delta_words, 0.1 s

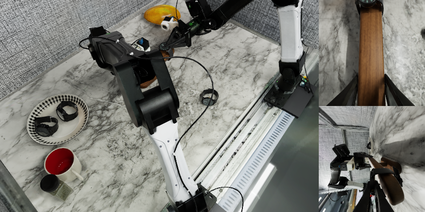R 33 588 681, -79 21 -58, 15 98 15, 9. L -80 615 556, 37 83 42, 75 0 -66, 51. Camera 693, 0 83 56, 100 0 0

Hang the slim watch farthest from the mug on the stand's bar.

R left 15 down 2 near 14 tipaway 1 cw 2 close 9 L right 0 close 11
